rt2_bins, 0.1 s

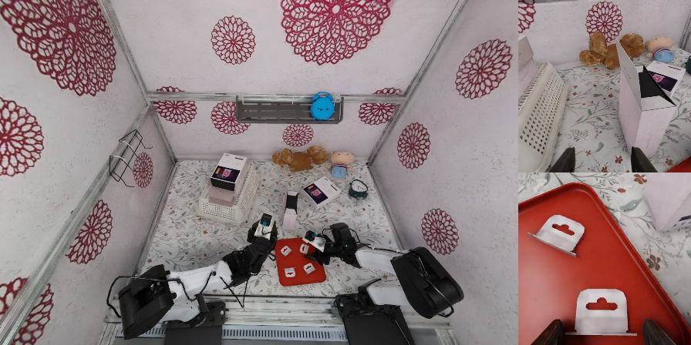R 214 -146 15, 31 63 -72, 90 -44 -1, 62. L 258 35 198, 91 -34 -24, -36 -93 -5, 44. Camera -119 87 937, 65 -3 -76, -5 -100 0

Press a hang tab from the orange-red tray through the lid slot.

0 129 129 130 130 126 130 104 128 117 124 127 123 131 110
